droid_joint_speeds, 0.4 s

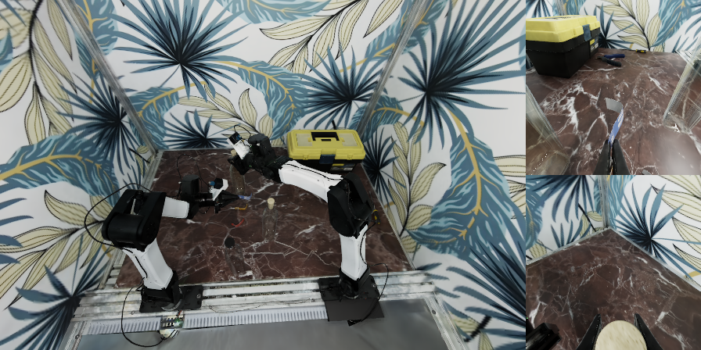R joints 38 114 92 -3 -11 -6, 443 92 231, 56 72 -41, 79 -62 -1, 28. L joints -10 105 40 35 67 28, 334 89 114, 17 -97 -20, -98 -17 2, 2. Camera -118 2 813, 63 -3 -78, -5 -100 0

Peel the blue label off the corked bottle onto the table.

[0.00, -0.03, -0.03, -0.01, 0.02, 0.00, 0.32, -0.35, 0.04, -0.03, -0.04, -0.41, 0.00, 1.00]
